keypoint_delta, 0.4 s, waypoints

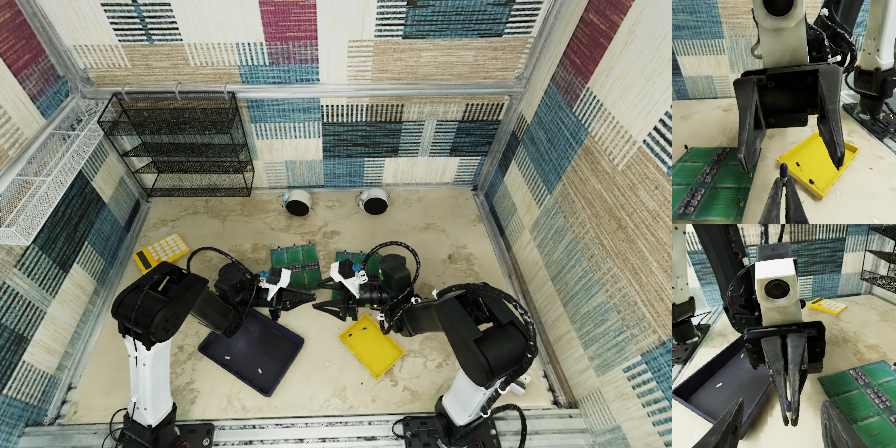R -41 744 396, -99 13 7, 8 8 99, 55. L -67 767 402, 100 -1 -6, -6 2 -100, 3. Camera 884, 0 77 63, 100 1 0

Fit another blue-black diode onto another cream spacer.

R481442487516582528540571533 L500504501500501504500502495
